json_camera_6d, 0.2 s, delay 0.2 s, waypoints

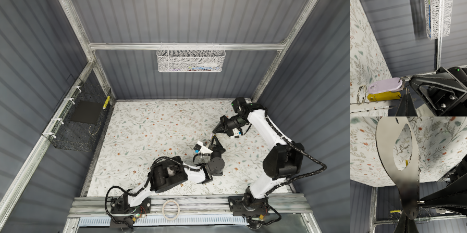R 220 83 815, -69 45 56, -6 73 -68, 1. L 217 119 812, 10 -83 55, 19 -53 -83, 2. Camera 900, 0 -61 -79
{"right": {"position": [0.220, 0.083, 0.815], "rotation": [0.719, 0.504, 0.479, -0.065, 0.735, -0.675], "gripper": 0.001}, "left": {"position": [0.217, 0.119, 0.812], "rotation": [-0.978, -0.183, -0.103, 0.186, -0.529, -0.828], "gripper": 0.002}}

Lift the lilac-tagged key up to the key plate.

{"right": {"position": [0.220, 0.083, 0.815], "rotation": [0.726, 0.500, 0.473, -0.059, 0.730, -0.681], "gripper": 0.000}, "left": {"position": [0.213, 0.120, 0.820], "rotation": [-0.968, -0.208, -0.140, 0.232, -0.530, -0.815], "gripper": 0.000}}
